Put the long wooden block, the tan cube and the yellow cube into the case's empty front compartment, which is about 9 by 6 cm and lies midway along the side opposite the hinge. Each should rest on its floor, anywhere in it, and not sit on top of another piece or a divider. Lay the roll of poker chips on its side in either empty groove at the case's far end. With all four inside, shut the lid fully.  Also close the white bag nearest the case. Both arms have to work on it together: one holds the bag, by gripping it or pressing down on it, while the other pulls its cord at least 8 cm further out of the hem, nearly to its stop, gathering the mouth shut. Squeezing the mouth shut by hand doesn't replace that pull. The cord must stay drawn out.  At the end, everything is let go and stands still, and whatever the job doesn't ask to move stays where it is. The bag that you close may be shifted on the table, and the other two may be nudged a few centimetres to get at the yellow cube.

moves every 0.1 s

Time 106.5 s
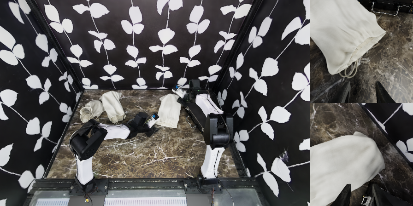C551 R543683406464577554563477575032 L504707364566564539555494417040

R465513524496476526495
R465513522496476527495
R467513520496476526500
R474510511497481521500
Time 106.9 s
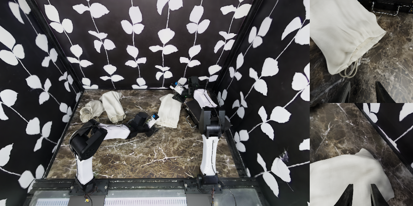C551 R534688418439567541550493586025 L504707364566564539555494417040

R480514503497485517500
R484515497497488514500
R487516501499490513500
R491518501499492510500
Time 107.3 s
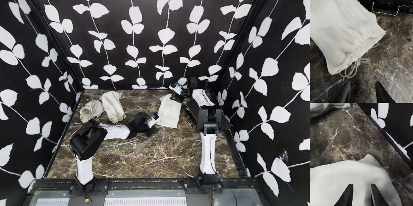C551 R530691418430563534544500590025 L504707364566564539555494417040

R494518500499493508500
R495514501501494507500
R496513501502495507500
R496513501502495506500
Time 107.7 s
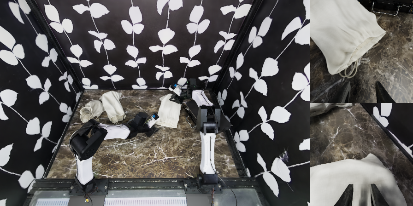C551 R530694418428562533542501591025 L504707364566564539555494417040

R496516500501496506500
R496518499500496506500
R497518498499496506500
R496515498499496506500
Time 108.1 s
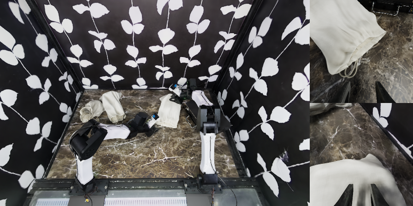C551 R530695419428561534542499591025 L504707364566564539555494417040

R497514498499496506500
R496515498499496506500
R497515497499496506500
R497515497498496506500
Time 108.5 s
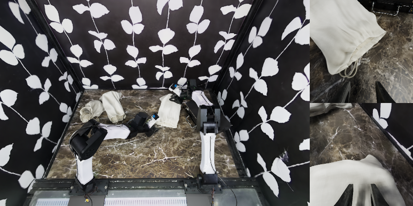C551 R530695419427559534541499591025 L504707364566564539555494417040

R497514497498496505500
R497513497497497503500
R498511497497499501500
R500511497497500499500
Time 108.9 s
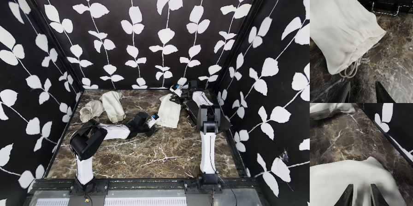C551 R530695419423555532538500592025 L504707364566564539555494417040

R500511497496501498500
R500511497496501497500
R500511497496501498500
R500510498497501498500
R500509498497501498500
R500509498497501498500
R500509497497501498500
R500509498497501498500
R500509498497501498500
R500509498497501498500
R500509498497501498500
R500509498497501498500
R500509498497501498500
R500509498497501498500
R500509498497501498500 L506503507
R500509498497501498500 L513506513
R500509498497501498500 L519508518
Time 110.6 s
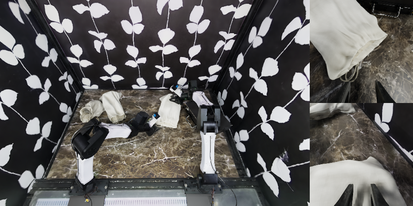C551 R530695419423555532538500592025 L506707367566564540555495417040

R500509498497501498500 L519511519
R500509498497501498500 L512509512
R500509498497501498500 L505506506
R500509498497501498500 L501510502
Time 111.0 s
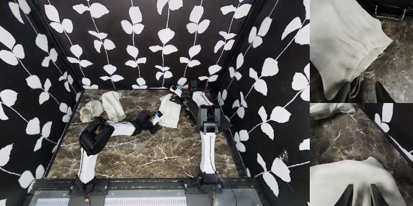C551 R530695419423555532538500592025 L510709370566564539555495417040

R500509498497501498500 L501515501
R500509498497501498500 L501521502
R500509498497501498500 L501523502
R500509498497501498500 L501516503
